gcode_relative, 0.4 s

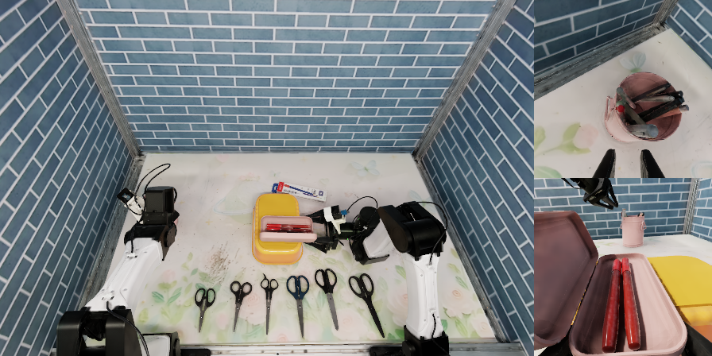R 354 -70 66, 6 100 -2, 100 -6 -2, 74. L 349 386 159, 64 45 -63, 72 -64 28, 19. Camera -118 78 887, 64 -2 -77, -1 -100 2

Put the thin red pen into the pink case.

T1 G91 G1 X0.0 Y0.0 Z0.0 A0.0 B0.0 C0.0 S69.9
T2 G91 G1 X0.0 Y-0.1 Z0.3 A-0.1 B0.2 C0.2 S17.1
